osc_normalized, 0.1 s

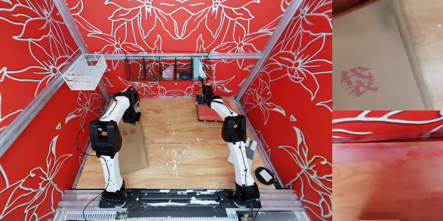R 663 -229 62, 70 -5 -71, -6 -100 0, 75. L 401 277 108, -1 0 -100, -9 -100 0, 0. Camera -59 63 787, 65 1 -76, 0 -100 -1

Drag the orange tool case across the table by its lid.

[-0.036, 0.028, 0.004, 0.000, 0.000, 0.006, -0.41, 0.000, 0.000, 0.000, 0.000, 0.000, 0.000, 1.00]
